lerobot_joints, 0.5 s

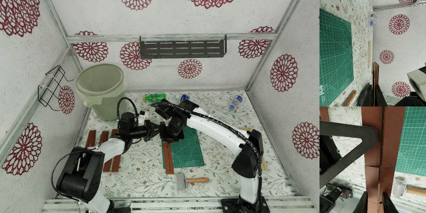R joints 47 114 111 -77 -12 48, 262 24 186, 1 27 -96, 1 -96 -27, 23. L joints -19 96 46 25 52 -66, 341 43 174, 26 -93 -25, 0 -26 96, 4. Camera -104 68 878, 64 -3 -77, -7 -100 -2
{"right_j1.pos": 46.6, "right_j2.pos": 113.9, "right_j3.pos": 111.0, "right_j4.pos": -76.6, "right_j5.pos": -11.5, "right_j6.pos": 48.1, "right_grip.pos": 24, "left_j1.pos": -19.3, "left_j2.pos": 95.6, "left_j3.pos": 45.9, "left_j4.pos": 24.9, "left_j5.pos": 51.6, "left_j6.pos": -66.2, "left_grip.pos": 4}

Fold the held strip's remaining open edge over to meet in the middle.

{"right_j1.pos": 46.0, "right_j2.pos": 113.5, "right_j3.pos": 112.6, "right_j4.pos": -79.3, "right_j5.pos": -11.7, "right_j6.pos": 47.5, "right_grip.pos": 74, "left_j1.pos": -19.3, "left_j2.pos": 95.5, "left_j3.pos": 45.7, "left_j4.pos": 25.2, "left_j5.pos": 52.1, "left_j6.pos": -66.8, "left_grip.pos": 0}
